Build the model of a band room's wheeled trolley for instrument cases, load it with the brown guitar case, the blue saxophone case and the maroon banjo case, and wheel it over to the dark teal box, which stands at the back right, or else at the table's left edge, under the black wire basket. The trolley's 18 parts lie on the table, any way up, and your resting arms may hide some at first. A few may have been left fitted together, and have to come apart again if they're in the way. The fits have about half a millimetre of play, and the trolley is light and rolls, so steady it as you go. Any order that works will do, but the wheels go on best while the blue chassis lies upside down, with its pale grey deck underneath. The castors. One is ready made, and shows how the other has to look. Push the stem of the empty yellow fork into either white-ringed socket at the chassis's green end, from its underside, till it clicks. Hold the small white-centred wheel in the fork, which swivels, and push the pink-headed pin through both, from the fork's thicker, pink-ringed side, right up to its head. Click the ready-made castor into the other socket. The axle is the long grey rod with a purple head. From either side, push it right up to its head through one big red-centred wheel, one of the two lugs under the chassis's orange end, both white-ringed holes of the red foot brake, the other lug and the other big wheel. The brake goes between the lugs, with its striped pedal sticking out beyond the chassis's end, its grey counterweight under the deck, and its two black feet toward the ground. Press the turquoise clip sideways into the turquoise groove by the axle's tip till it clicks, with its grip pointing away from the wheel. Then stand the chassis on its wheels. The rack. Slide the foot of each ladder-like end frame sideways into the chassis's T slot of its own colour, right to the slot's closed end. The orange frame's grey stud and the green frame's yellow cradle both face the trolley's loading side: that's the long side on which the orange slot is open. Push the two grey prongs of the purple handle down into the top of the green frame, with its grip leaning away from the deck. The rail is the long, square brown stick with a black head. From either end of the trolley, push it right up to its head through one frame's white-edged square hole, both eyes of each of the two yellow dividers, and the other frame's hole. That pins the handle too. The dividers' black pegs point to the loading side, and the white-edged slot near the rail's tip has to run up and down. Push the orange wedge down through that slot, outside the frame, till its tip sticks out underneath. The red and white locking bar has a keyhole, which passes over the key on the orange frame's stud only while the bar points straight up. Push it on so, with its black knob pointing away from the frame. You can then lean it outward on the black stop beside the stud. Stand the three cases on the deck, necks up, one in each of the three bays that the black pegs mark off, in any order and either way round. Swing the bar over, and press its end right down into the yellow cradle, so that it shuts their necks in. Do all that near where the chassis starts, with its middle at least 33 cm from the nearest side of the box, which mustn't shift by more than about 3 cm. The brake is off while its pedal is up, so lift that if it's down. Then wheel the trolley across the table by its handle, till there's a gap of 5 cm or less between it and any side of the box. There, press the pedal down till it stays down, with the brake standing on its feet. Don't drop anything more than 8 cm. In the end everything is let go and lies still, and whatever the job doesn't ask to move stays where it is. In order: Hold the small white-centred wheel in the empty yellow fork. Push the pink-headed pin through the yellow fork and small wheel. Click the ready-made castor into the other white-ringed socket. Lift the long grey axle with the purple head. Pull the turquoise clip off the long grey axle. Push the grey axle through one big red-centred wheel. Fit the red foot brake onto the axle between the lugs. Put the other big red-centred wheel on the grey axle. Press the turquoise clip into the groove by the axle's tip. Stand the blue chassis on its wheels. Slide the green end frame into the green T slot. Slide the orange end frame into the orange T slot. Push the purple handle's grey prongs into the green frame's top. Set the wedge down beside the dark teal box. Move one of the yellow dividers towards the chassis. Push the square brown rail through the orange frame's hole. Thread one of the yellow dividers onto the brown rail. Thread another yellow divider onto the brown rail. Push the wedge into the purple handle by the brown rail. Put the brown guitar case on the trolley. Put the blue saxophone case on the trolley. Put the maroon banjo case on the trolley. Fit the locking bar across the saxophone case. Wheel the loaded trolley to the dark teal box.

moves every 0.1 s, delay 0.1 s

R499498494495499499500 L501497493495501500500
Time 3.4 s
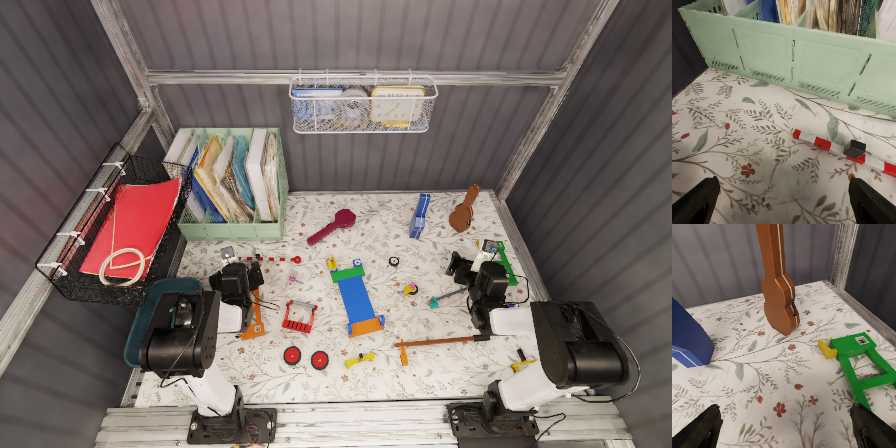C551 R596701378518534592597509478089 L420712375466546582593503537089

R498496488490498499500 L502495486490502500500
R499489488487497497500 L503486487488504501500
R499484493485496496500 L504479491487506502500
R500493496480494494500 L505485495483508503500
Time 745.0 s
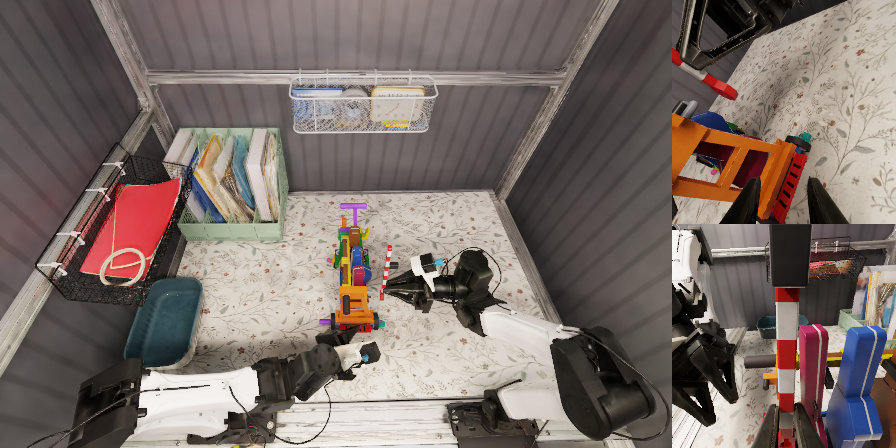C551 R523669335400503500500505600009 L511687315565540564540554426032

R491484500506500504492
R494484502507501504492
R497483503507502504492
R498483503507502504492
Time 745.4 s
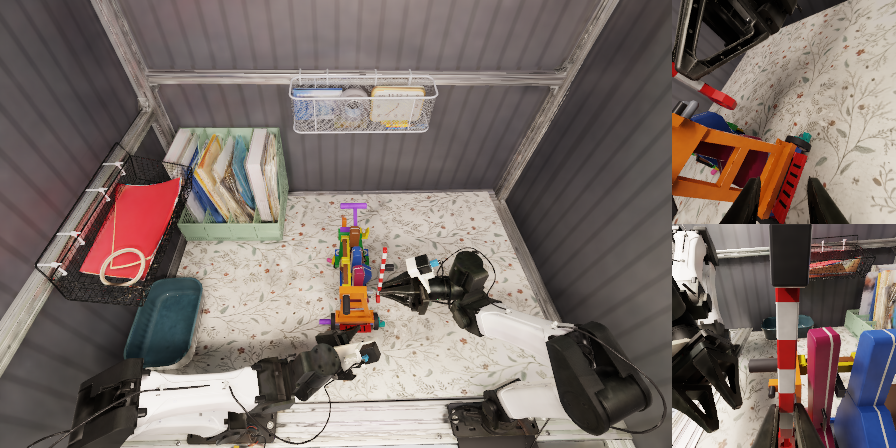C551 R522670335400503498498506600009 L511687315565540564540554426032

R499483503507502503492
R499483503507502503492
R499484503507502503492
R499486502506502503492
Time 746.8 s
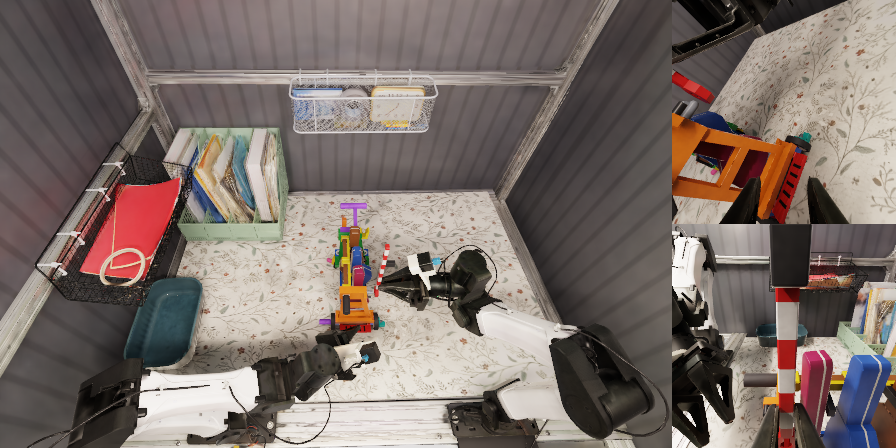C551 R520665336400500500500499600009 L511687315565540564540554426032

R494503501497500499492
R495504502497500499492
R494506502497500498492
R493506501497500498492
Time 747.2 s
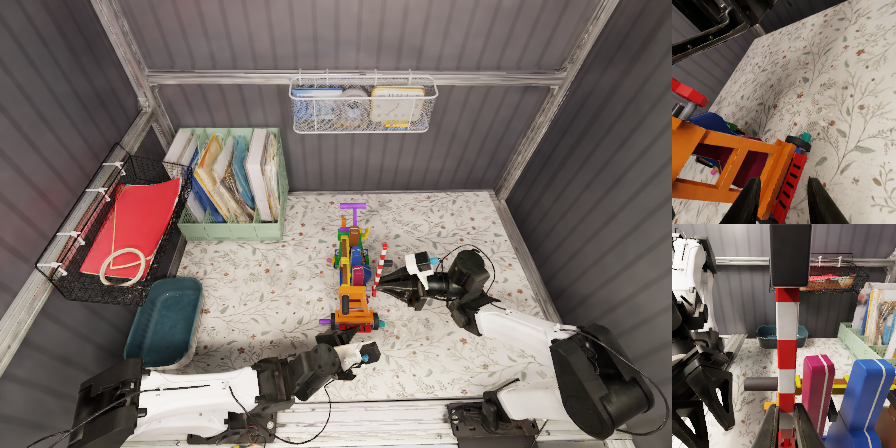C551 R519664335400500500500500600009 L511687315565540564540554426032

R494506502497500498492
R497506502
R498506503
R498506503
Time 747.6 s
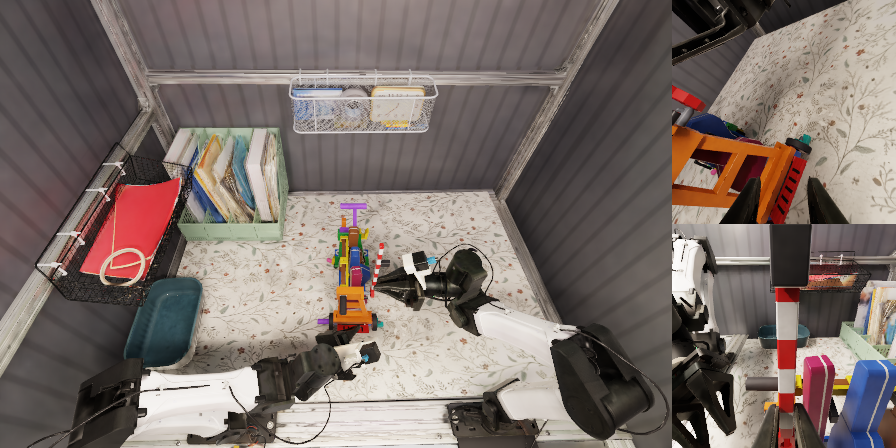C551 R518664335400500500500501600009 L511687315565540564540554426032

R498507502
R499506502
R499506501
R499504500
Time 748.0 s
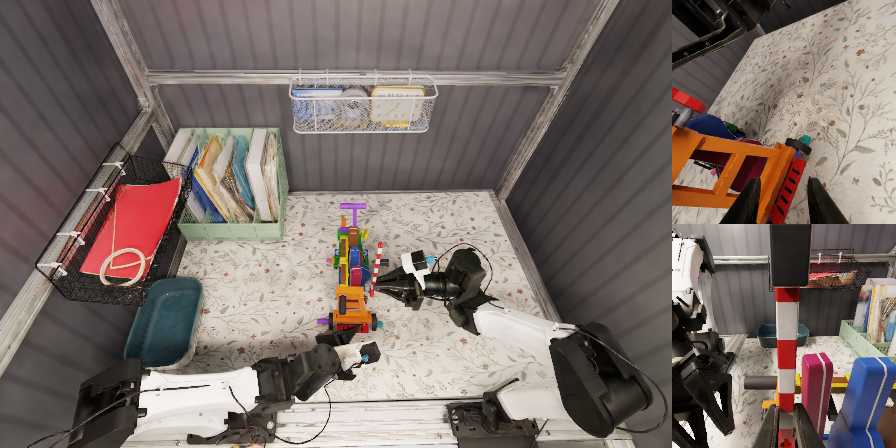C551 R518665336400501500500502600009 L511687315565540564540554426032

hold
hold
hold
R501500501500501500492
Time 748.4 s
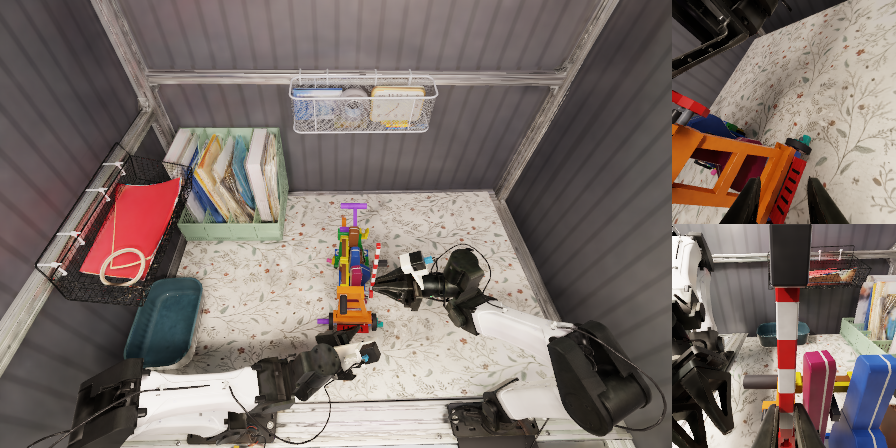C551 R517666336400501500500502600009 L511687315565540564540554426032

R501500502500502500492
R501499501
R501499500501503501492
R500499500501503501492
R500499500501503501492
R499499499
R498500498
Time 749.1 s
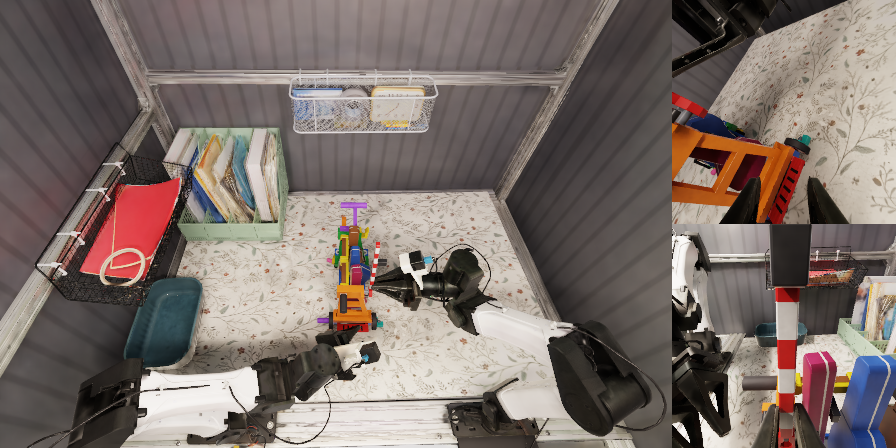C551 R517666336400501502502502600009 L511687315565540564540554426032

R498500498
R498500498
R499500498
R499500498
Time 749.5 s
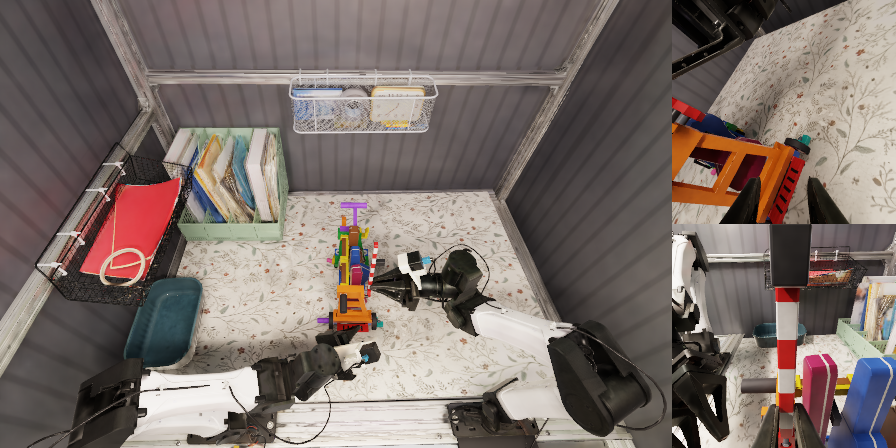C551 R516666336400501503503502600009 L511687315565540564540554426032

R500500498
R500500498
R501500498
R501500498
R501500498
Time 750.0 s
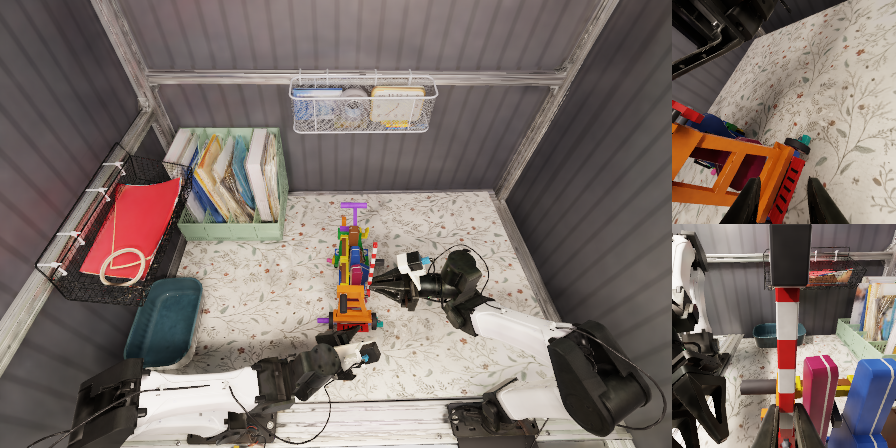C551 R516666336400501503503502600009 L511687315565540564540554426032

R501500498
hold
hold
hold
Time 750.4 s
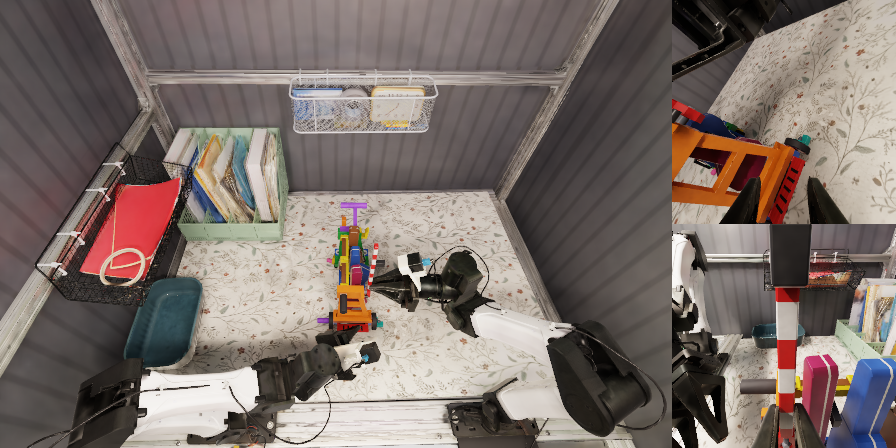C551 R516666336400501503503500600009 L511687315565540564540554426032

hold
R499499499
R499499500499499500492
R497499500
R496499500498499500492
R495499501
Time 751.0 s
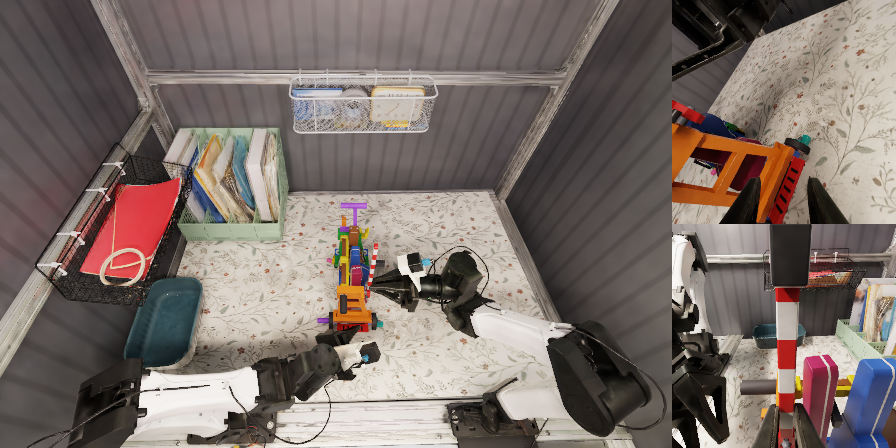C551 R515666335400501503503502600009 L511687315565540564540554426032

R495500502
R496500503
R497500503
R497500503
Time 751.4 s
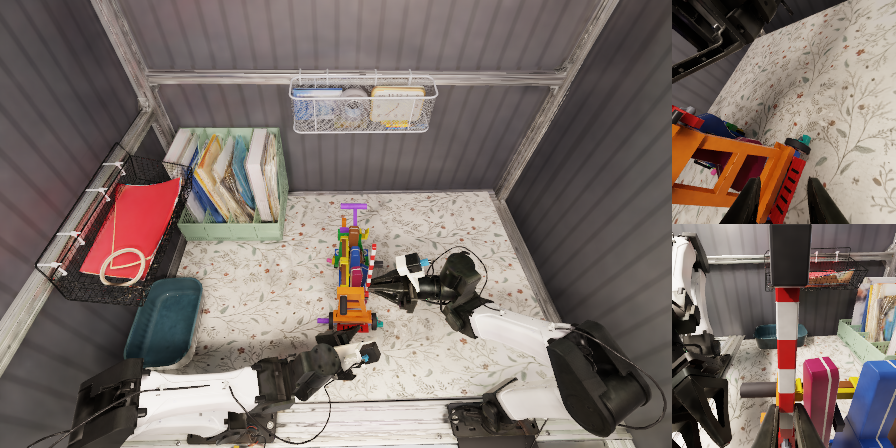C551 R515666335400500503503502600009 L511687315565540564540554426032

R498500503
R498499503
R498499502
hold
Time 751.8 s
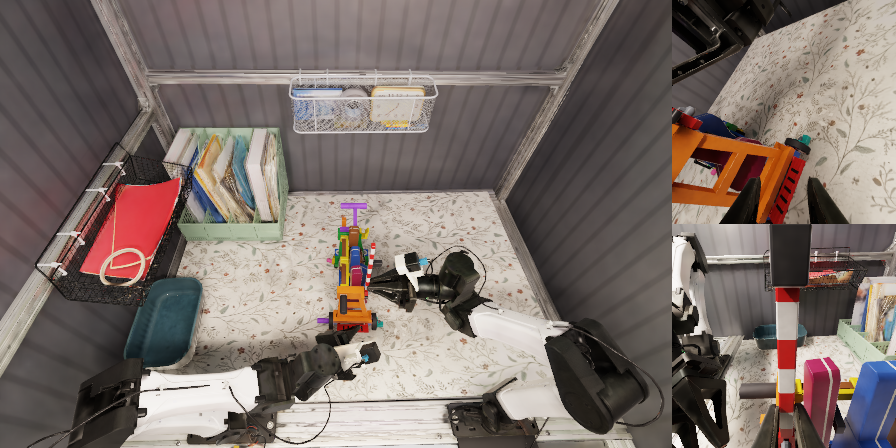C551 R514666336400500503503503600009 L511687315565540564540554426032

hold
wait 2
R500501501493499499492
R500501502486500499492
R500502504481500499492
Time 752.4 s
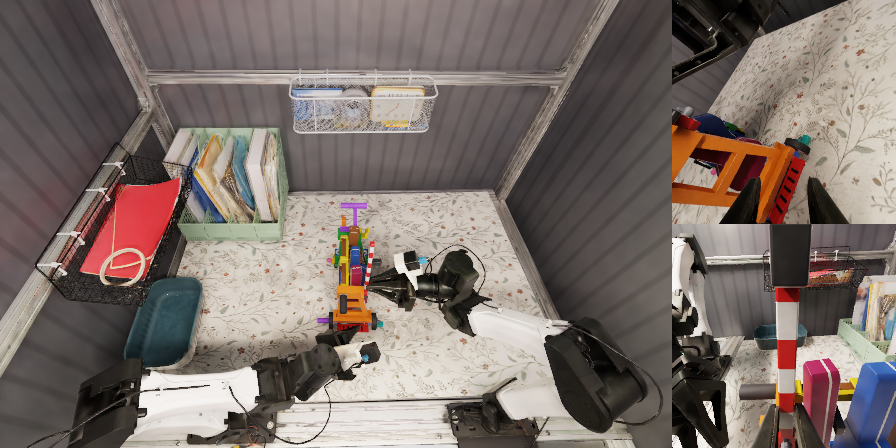C551 R514666336400501503503507600009 L511687315565540564540554426032

R500502505478500500492
R501502507476500500492
R501503507475500500492
R502503507476500500492
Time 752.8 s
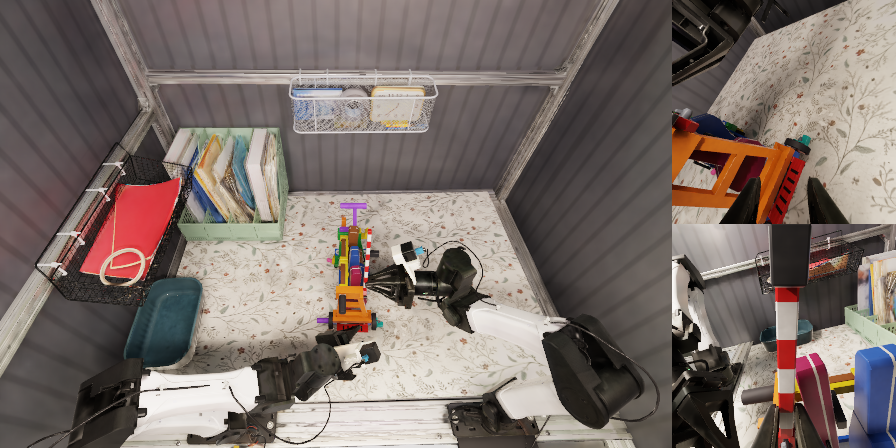C551 R513666338400502503503528596009 L511687315565540564540554426032

R502503506476500500492
R502503506476500500492
R502504506475500501492
R501504506475500501492
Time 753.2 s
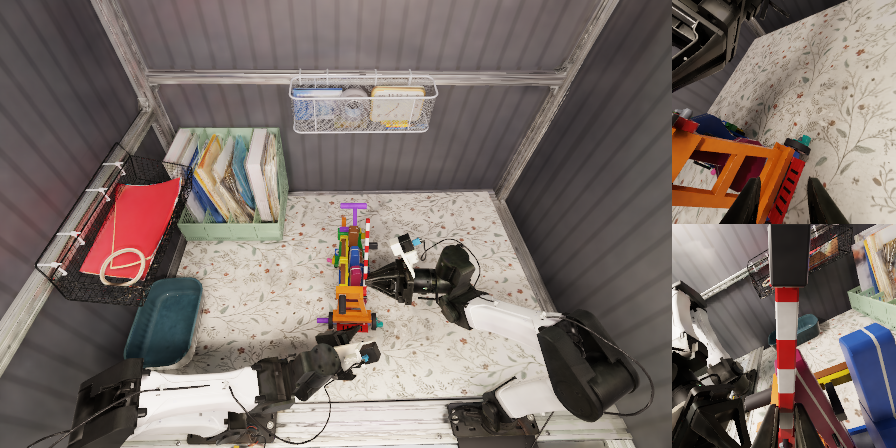C551 R513667340400502503503550587009 L511687315565540564540554426032

R501504506476500501492
R502504506476500501492
R502504506477500500492
R502505505477500500492
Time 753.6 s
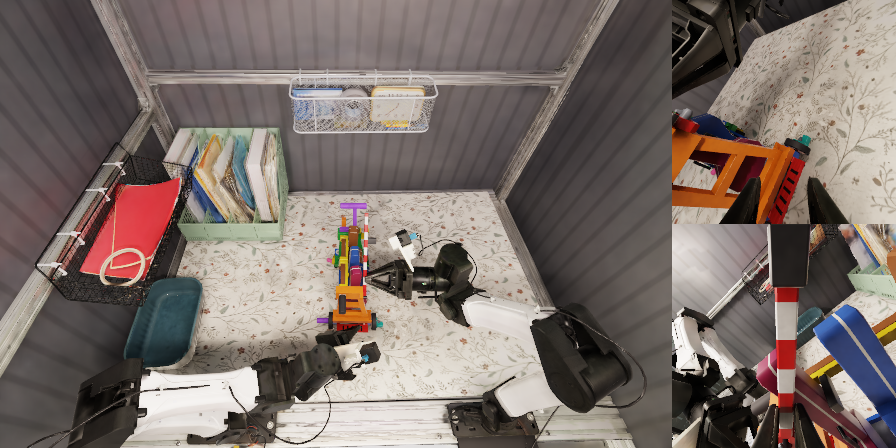C551 R514668342400502503503568574009 L511687315565540564540554426032

R502505505477500501492
R502505505477500501492
R502505504478500501492
R502505504481500500492
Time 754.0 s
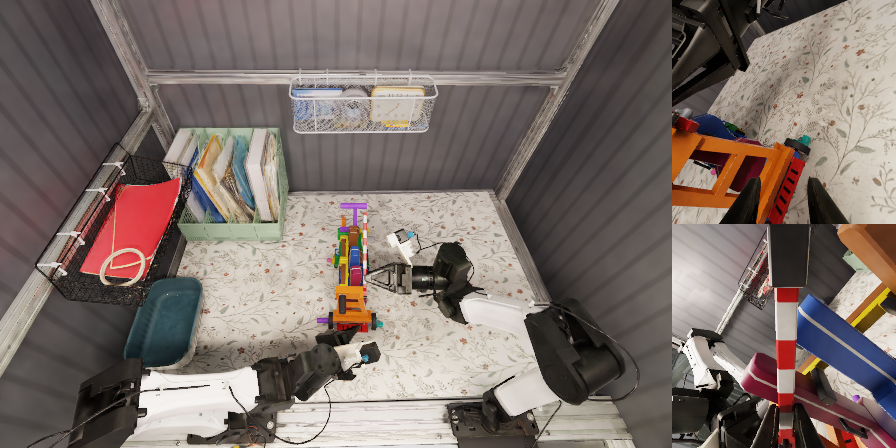C551 R514670343400502502503585553009 L511687315565540564540554426032

R502505504483501500492
R502504503485500501492
R502504503486500501492
R502504502487500501492
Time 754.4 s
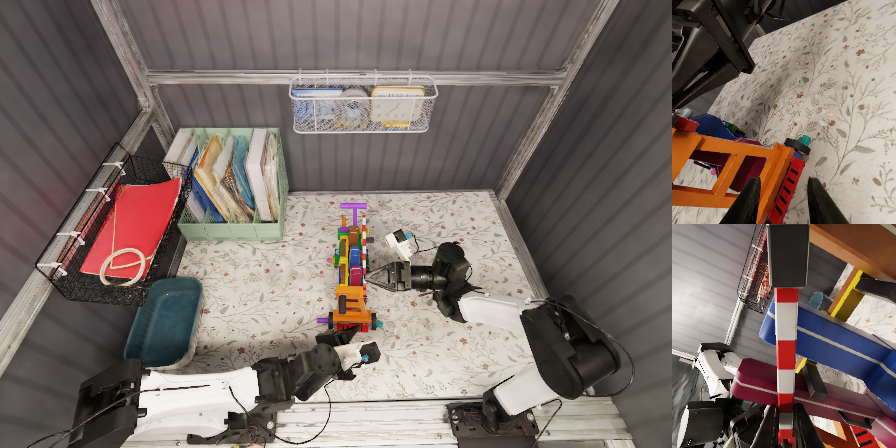C551 R514671344400502502503592540009 L511687315565540564540554426032

R502504502487501500492
R502504502489501500492
R502505503490501500492
R502504502493501500492
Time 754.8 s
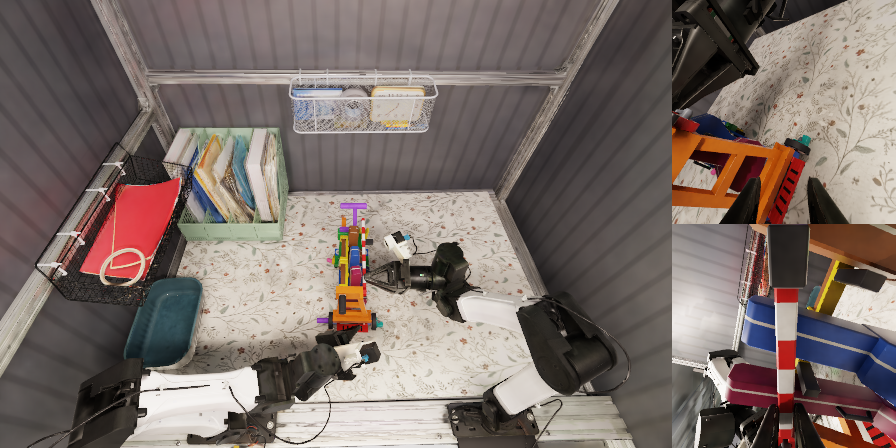C551 R514672344400502502503596527009 L511687315565540564540554426032

R502502502496500500492
R502502501
R502501501
R502501502
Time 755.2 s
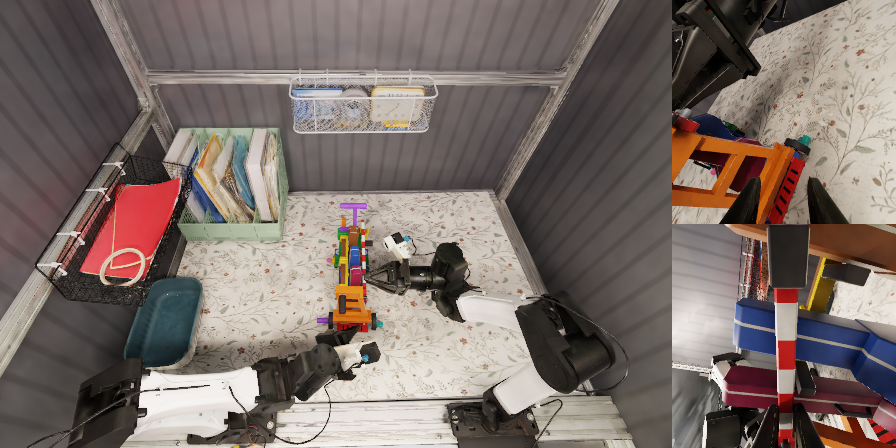C551 R514673344400503502503598522009 L511687315565540564540554426032

R502501502
R502501501
hold
hold
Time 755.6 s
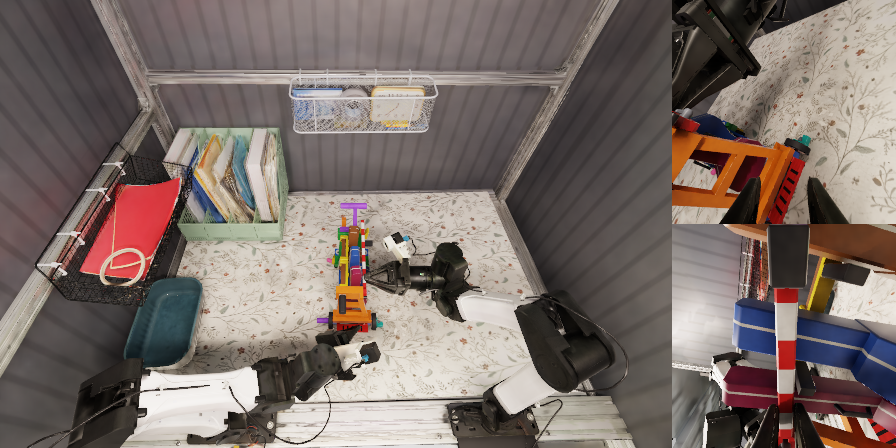C551 R514673344400503501503598522009 L511687315565540564540554426032

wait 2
R501499501499501502492
R501498502498502504492
R502501501494502504492
R502503500490502503492
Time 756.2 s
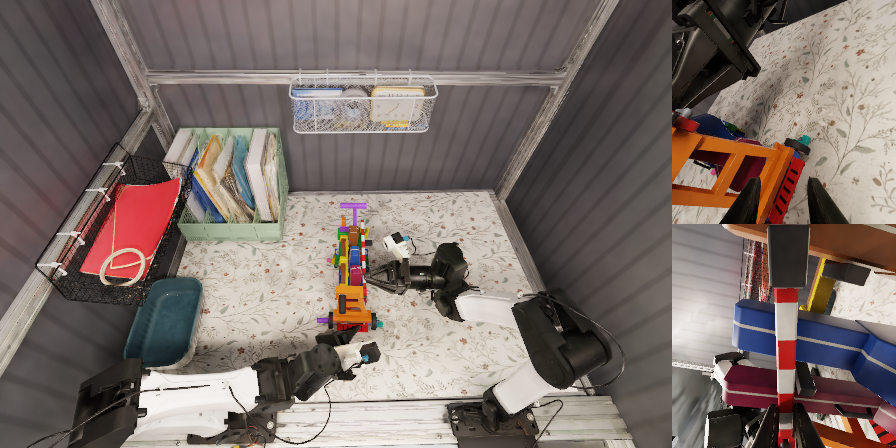C551 R514673345400500501501598521009 L511687315565540564540554426032

R502504500488502501492
R501504500487502501492
R501504500487502500492
R501505500487502501492
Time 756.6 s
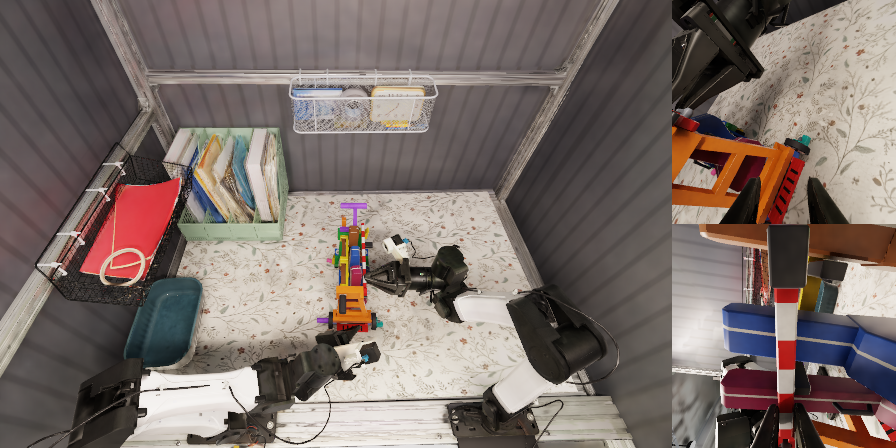C551 R514674345400499502500599511009 L511687315565540564540554426032

R501505500488501500492
R501505499489501500492
R501507499489501500492
R501507498489501500492
